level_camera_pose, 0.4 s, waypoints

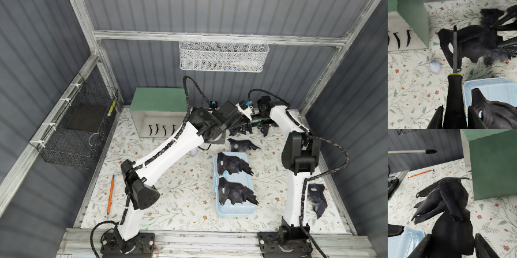R 179 687 569, -95 31 -2, 5 22 97, 46. L 67 594 445, 5 83 56, 99 1 -10, 24. Camera 877, 1 78 62, 100 -1 0
R545672392405531498505522597046 L517649361505583556599501490024

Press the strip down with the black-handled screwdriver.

R545672392405531497504522597035 L524654367508586551598501483013
